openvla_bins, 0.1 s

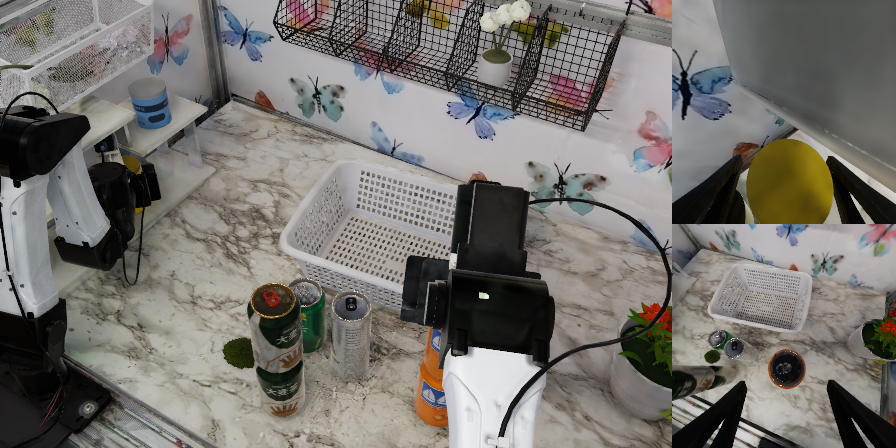R 142 77 700, 12 5 99, 98 13 -13, 87. L -400 -101 1176, -24 -57 78, 97 -17 18, 89. Camera 823, 0 -73 -69

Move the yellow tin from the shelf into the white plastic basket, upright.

128 128 128 128 128 128 241 128 128 128 128 128 128 241
